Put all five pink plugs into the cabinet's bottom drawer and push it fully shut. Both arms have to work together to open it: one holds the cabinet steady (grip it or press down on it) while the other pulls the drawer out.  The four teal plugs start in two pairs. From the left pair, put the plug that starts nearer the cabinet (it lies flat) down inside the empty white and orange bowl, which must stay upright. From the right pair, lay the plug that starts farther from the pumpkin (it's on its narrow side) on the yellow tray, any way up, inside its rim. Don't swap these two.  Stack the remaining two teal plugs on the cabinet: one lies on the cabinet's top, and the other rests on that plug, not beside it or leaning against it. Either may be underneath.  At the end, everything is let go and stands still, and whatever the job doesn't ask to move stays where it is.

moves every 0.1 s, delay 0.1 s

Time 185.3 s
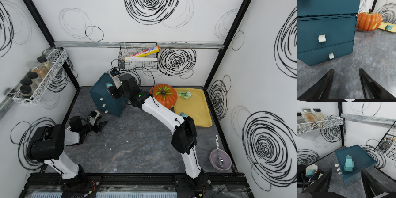C549 R445636395429530564567501574068 L422704379559535573578498437059

done
